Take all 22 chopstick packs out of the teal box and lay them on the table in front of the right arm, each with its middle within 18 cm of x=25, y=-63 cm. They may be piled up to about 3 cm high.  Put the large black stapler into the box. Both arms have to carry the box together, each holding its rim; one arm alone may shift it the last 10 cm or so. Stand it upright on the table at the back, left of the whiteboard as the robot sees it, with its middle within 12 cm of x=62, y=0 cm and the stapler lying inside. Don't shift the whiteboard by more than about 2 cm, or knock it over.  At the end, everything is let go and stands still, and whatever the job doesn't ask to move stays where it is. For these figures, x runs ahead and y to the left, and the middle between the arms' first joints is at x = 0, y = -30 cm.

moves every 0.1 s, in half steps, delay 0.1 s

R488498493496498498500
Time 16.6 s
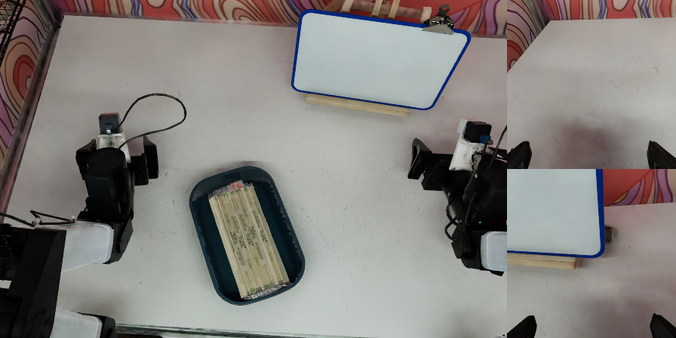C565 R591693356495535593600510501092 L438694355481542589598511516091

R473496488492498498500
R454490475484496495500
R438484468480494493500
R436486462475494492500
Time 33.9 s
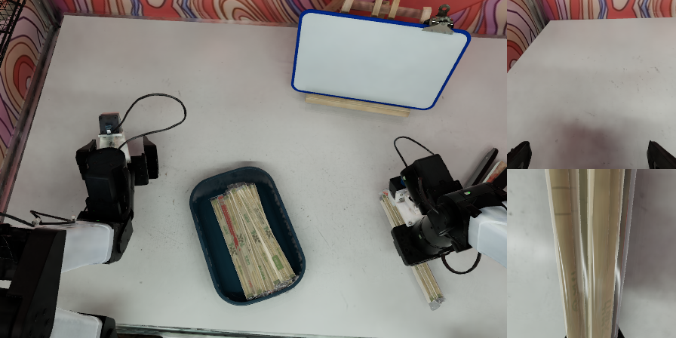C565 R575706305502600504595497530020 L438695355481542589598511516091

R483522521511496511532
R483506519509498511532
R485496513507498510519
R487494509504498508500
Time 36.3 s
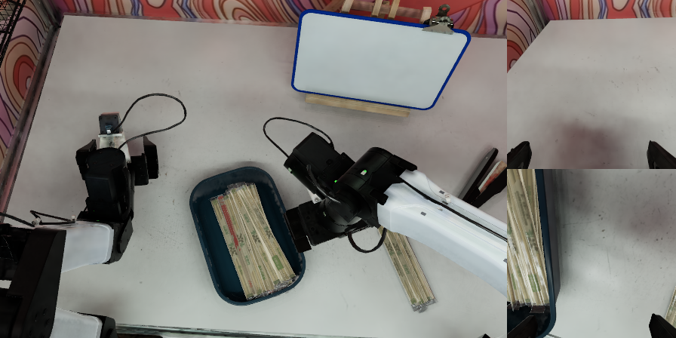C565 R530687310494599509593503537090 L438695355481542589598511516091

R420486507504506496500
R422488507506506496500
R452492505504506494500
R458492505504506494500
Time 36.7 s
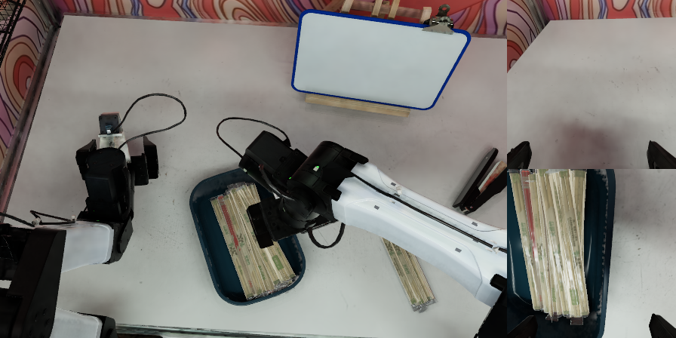C565 R515686311492599510593503537090 L438695355481542589598511516091

R462492504504506494500
R454492507506506494500
R468496502504504494500
R476498501504504494500
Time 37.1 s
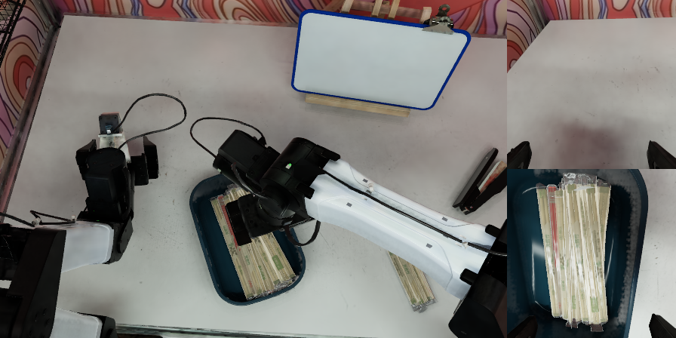C565 R508685312492599510593503537090 L438695355481542589598511516091

R484496503504506494500
R480494505504504494500
R480496503504504494500
R482498503504504494500
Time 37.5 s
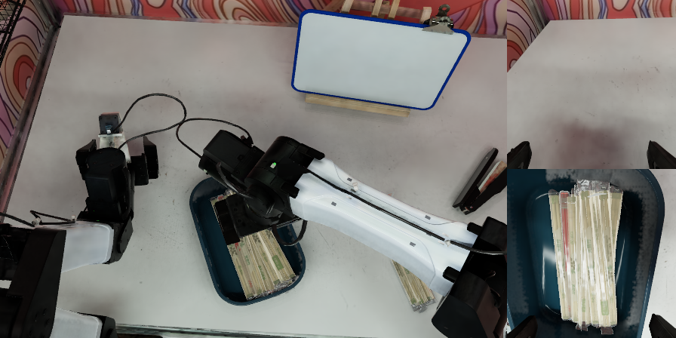C565 R504685312493599510593503536090 L438695355481542589598511516091

R486498503504504494500
R486498503506502494500
R486496503506502496500
R492498502506502496500
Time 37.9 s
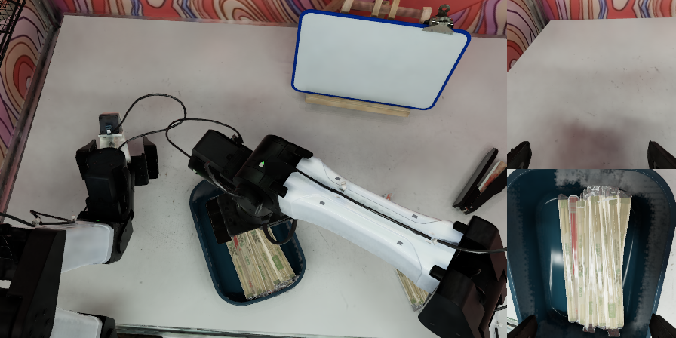C565 R501685312493599510593503536090 L438695355481542589598511516091

R496498502504504494500
R500500504504504494500
R500500504504504494500
R502500504504502496500
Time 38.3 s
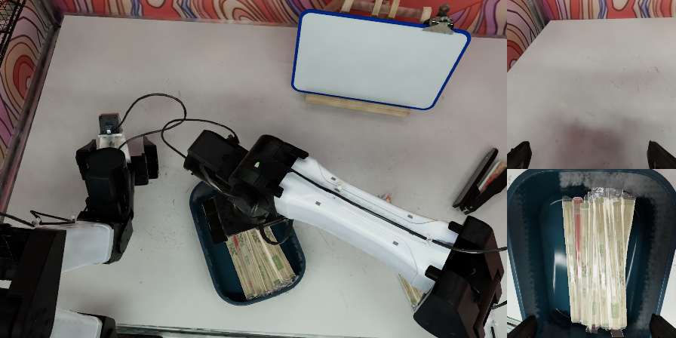C565 R500684312493599510593503536090 L438695355481542589598511516091

R502500504504502496500
R500500502504502496500
hold
hold
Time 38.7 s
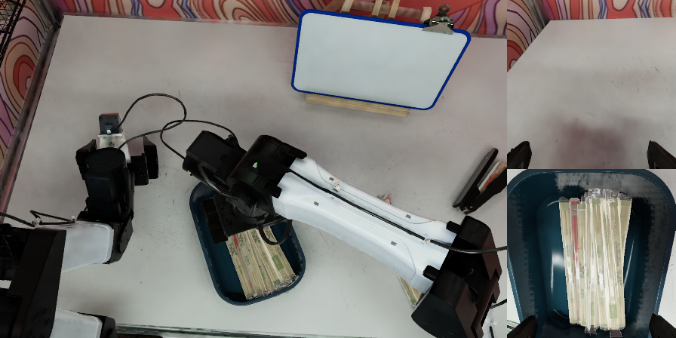C565 R500685312495599512594501535090 L438695355481542589598511516091

hold
hold
hold
hold
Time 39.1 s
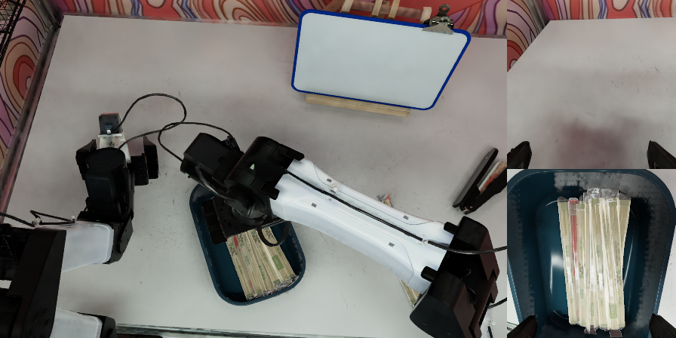C565 R500685312496599512594500535090 L438695355481542589598511516091

R504522498498498500500
R507546492494496498500
R511574487492494498500
R511588485490492499500
R501586490494492502500
R492576497497494508500
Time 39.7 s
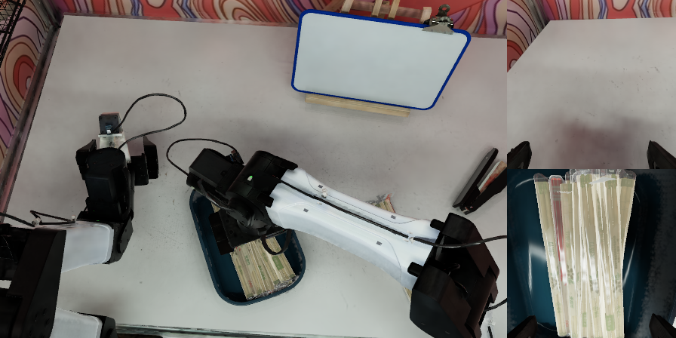C565 R503695310501600509593496536090 L438695355481542589598511516091

R486564499498496508500
R488558501497496508500
R488550499496496506500
R494538498496496506500
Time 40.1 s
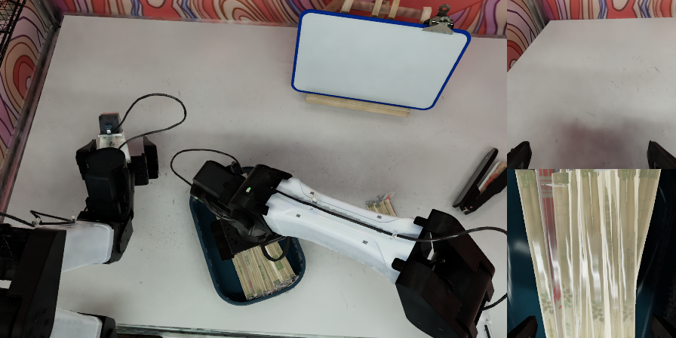C565 R503704310499600509593497536090 L438695355481542589598511516091

R496536496496496504500
R498534494496496504500
R500534494496496502500
R502530492494496502500
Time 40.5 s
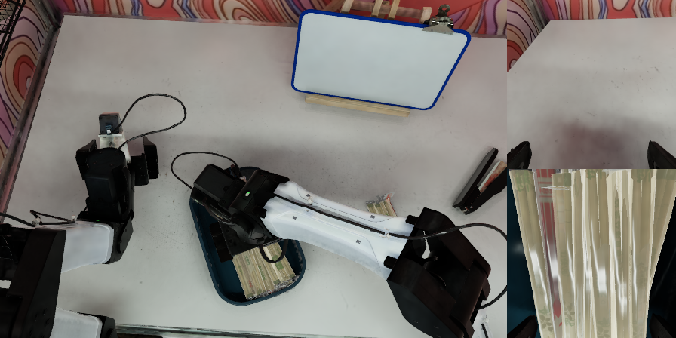C565 R502708311498600510593498536090 L438695355481542589598511516091

R502530494494496502500
R503530492494496502500
R503532492494496500500
R503530490494496500500
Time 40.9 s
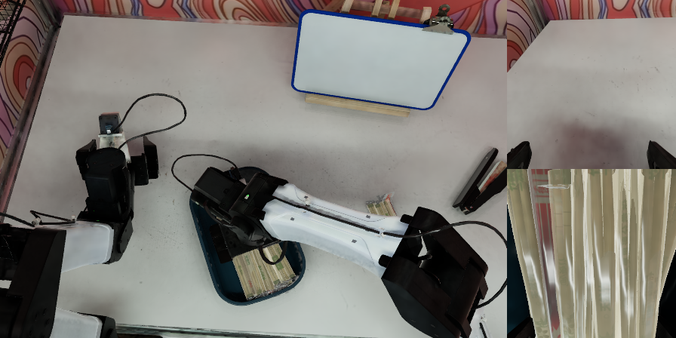C565 R501710311497599510593499537090 L438695355481542589598511516091

R503526492494496500500
R505526492494496500500
R505526492494496500500
R507526490494496498500
R507526490494498498500
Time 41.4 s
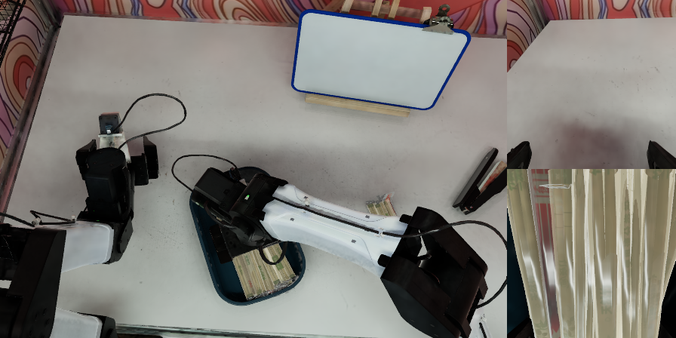C565 R501711311497599510593499537090 L438695355481542589598511516091

R507526490494498498500
R509524491494498498500
R509524491494498498500
R509524491496498498500
R509524489496498496500
R509524489496498496500
R509524491496498496500
R509524491496498496500
R509524491496498498460
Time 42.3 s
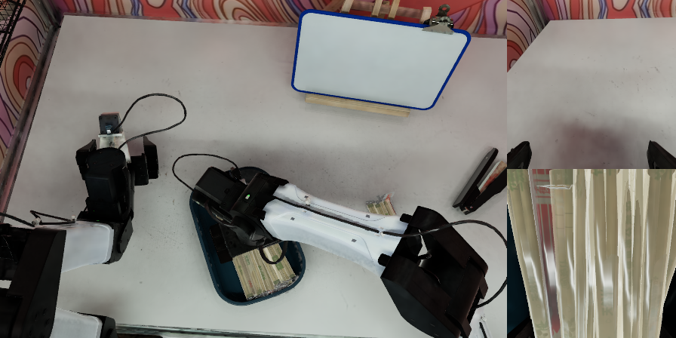C565 R501711311496599509593500537090 L438695355481542589598511516091

R509524491496498496460
R511524491494498496460
R500500500500500500460
R500500500500500500460
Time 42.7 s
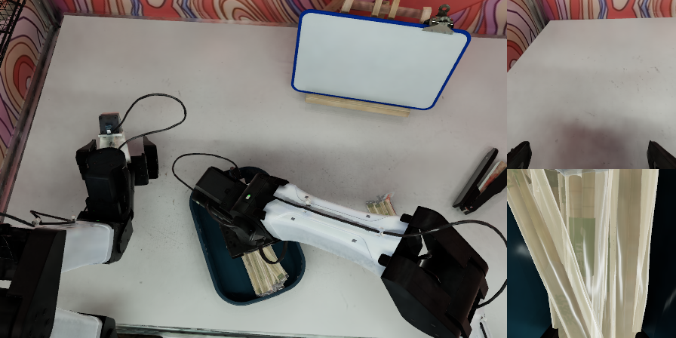C565 R501711311496599510593500537047 L438695355481542589598511516091

R502502500500500500460
R502502500500500500460
R502502502500500500460
R504510500500500498460
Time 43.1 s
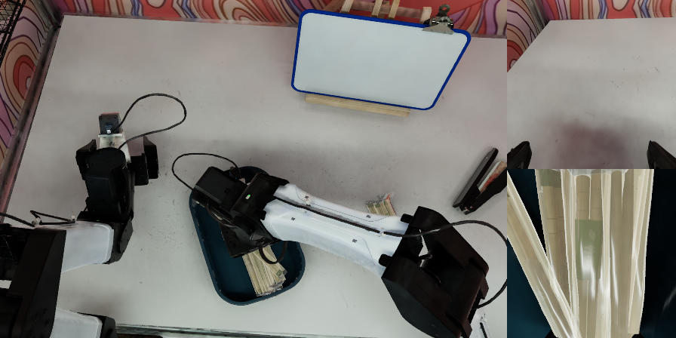C565 R501710311496599510593500537042 L438695355481542589598511516091

R504518500500500498460
R504520500
R506520500
R506522500
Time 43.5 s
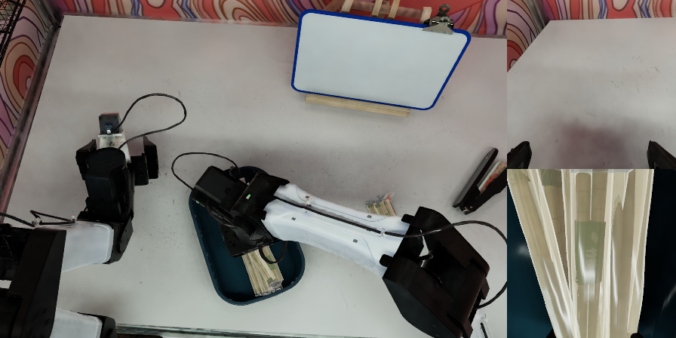C565 R501710311495599510593501537042 L438695355481542589598511516091

R508516496
R510510493
R511504491498500498462
R517500487498500496473
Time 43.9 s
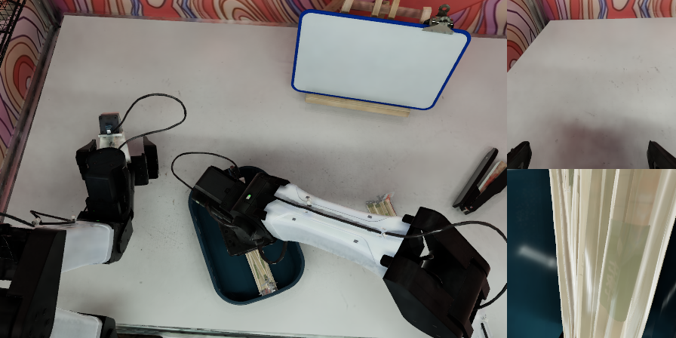C565 R500710311495599511593501537027 L438695355481542589598511516091

R517500489498500496474
R515500489498500496474
R515500489
R515500489
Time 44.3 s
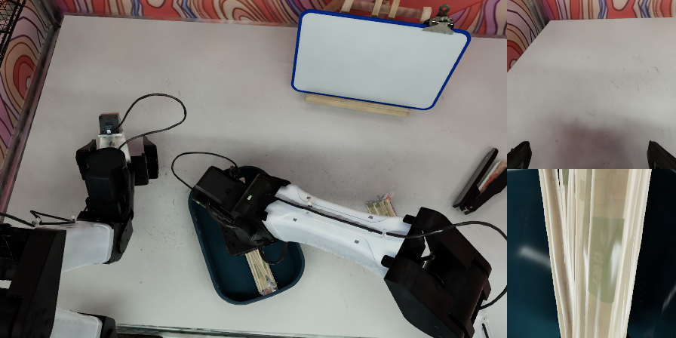C565 R500710311494599511593501537027 L438695355481542589598511516091

R515500489
R517502489498498494477
R517502489498498494477
R517502489498498494477
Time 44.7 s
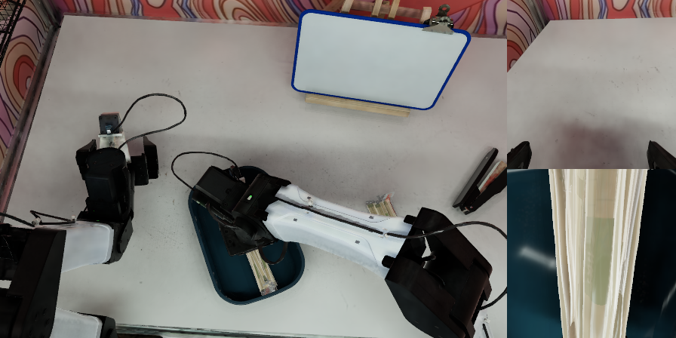C565 R500710311494599511593502536023 L438695355481542589598511516091

R515502489496498494490
R515502489496498494490
R515502489496498494490
R515502489496500494490
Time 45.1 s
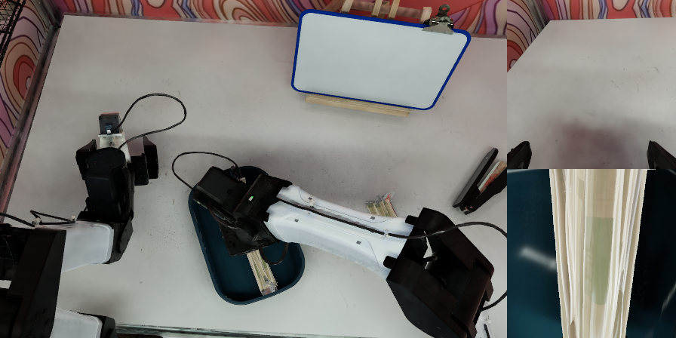C565 R500710311493599512593502537023 L438695355481542589598511516091

R513502491496500494490
R511502491496500494490
R510502493
R510502493
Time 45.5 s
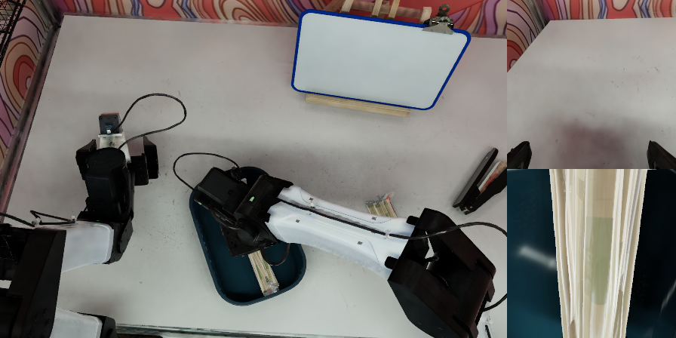C565 R501710311494599511593501537023 L438695355481542589598511516091

R506502494
R506502496
R504502496
R502502496
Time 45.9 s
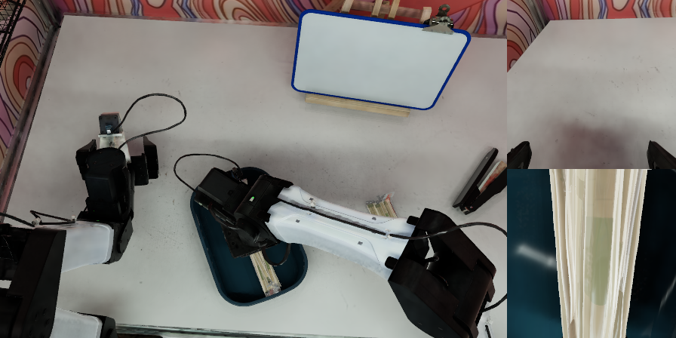C565 R502710310495599511593500537023 L438695355481542589598511516091

hold
hold
hold
R496502500
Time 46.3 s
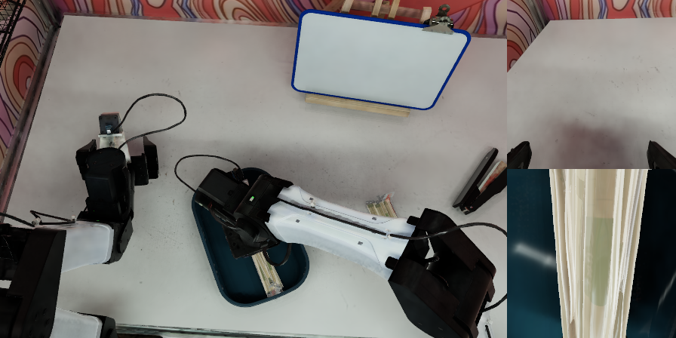C565 R503709310497599510593499537023 L438695355481542589598511516091

R496502500
R496502502
R494502502
R494498502500500502505
R494492502
R496478502
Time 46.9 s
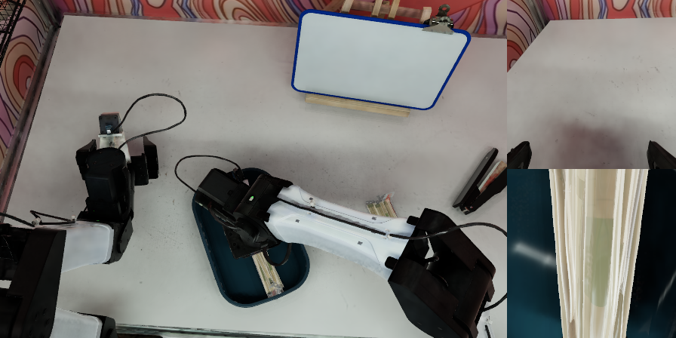C565 R503709310497599510593499537023 L438695355481542589598511516091

R496462502
R498434506
R497410512502500506500
R491386521505500510500
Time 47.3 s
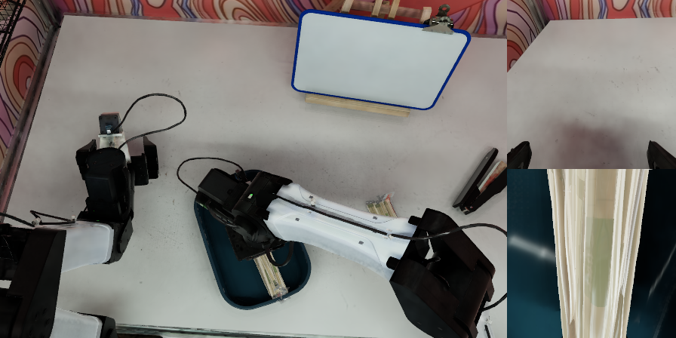C565 R506707307503600505593495538024 L438695355481542589598511516091

R482370529509498515500
R482374533513498519500
R484386533513498519500
R484410531515498519500
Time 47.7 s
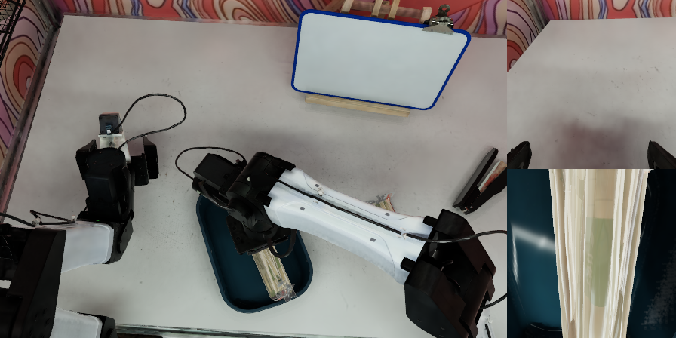C565 R507696307507600500593494537024 L438695355481542589598511516091

R476424532517498521500
R472438532519496523500
R468442534520496525500
R464442536522498527500
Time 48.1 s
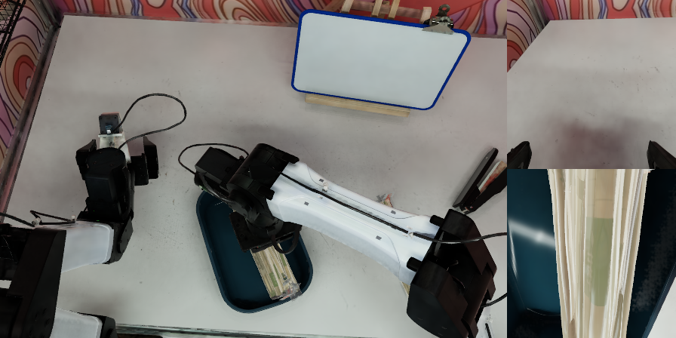C565 R509693306509600498592492537024 L438695355481542589598511516091

R462442538522498527500
R464446536522498527500
R470454532519498523500
R477474523515498515500
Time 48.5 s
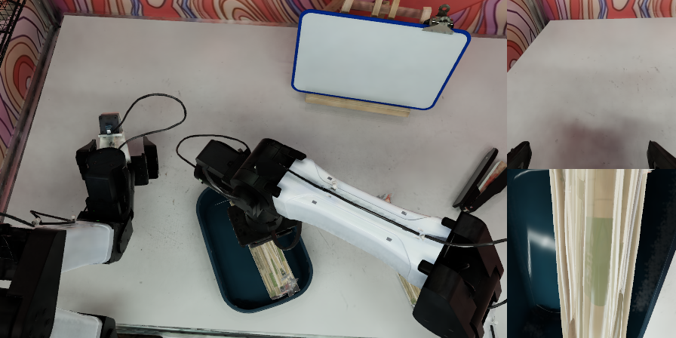C565 R507688308502600502592497538024 L438695355481542589598511516091

R487494517508500507500
R493508510
R498510504
R502512502
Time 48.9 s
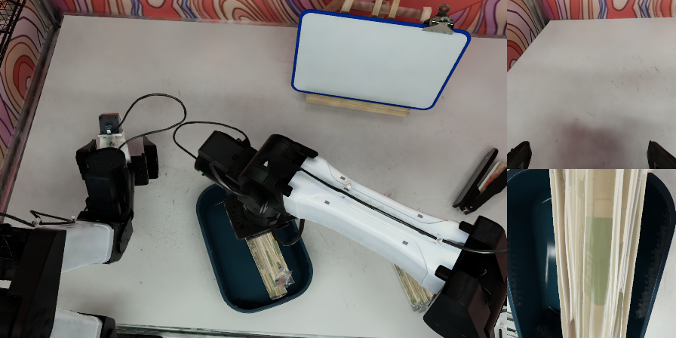C565 R504685311496600507592501538024 L438695355481542589598511516091

R504510500
R504510498
R504510498
R504510496
R504510496
R504510498
R504510498
R504510498
R504510496
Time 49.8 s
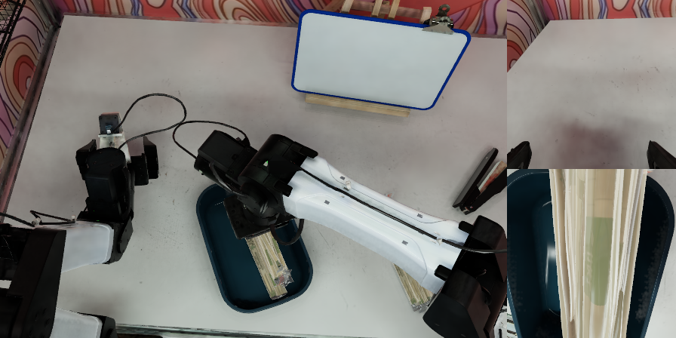C565 R504685311496600508592501538024 L438695355481542589598511516091

R504506498
R502504498
hold
hold
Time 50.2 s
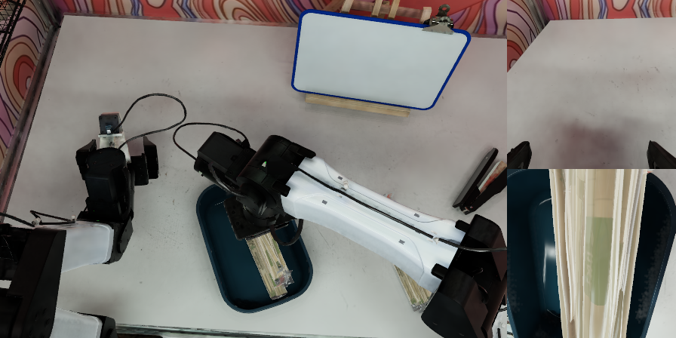C565 R504686311497600507592500538024 L438695355481542589598511516091

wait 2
R518498499
R532498500
R558496500
R570476504504500506500
R575458507509498513500
